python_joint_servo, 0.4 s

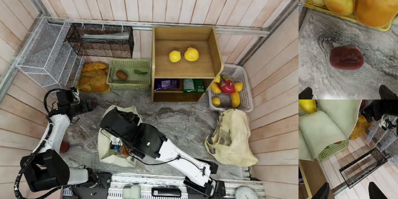R joints 67 121 146 -70 24 -114, 270 133 357, 63 43 -65, -2 84 54, 55. L joints 17 92 64 -33 4 -3, 382 406 123, 49 7 -87, 29 -95 9, 92. Camera 73 -2 930, 42 3 -91, 6 -100 0
right.servo_j([1.163, 2.109, 2.556, -1.225, 0.421, -1.986])
right.gripper.move(0.055)
left.servo_j([0.296, 1.607, 1.124, -0.568, 0.071, -0.053])
left.gripper.move(0.092)

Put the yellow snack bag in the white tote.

right.servo_j([1.163, 2.133, 2.563, -1.240, 0.421, -1.983])
right.gripper.move(0.056)
left.gripper.move(0.093)
